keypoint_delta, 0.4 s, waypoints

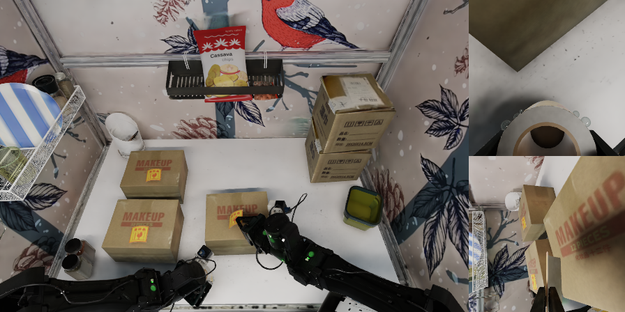R 8 714 360, -64 40 66, 34 91 -22, 1. L -116 863 249, 35 82 44, 78 0 -62, 67. Camera 909, -1 76 65, 100 1 0

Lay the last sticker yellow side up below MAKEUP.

R500508501497500498494492500 L500500500509501490488501507
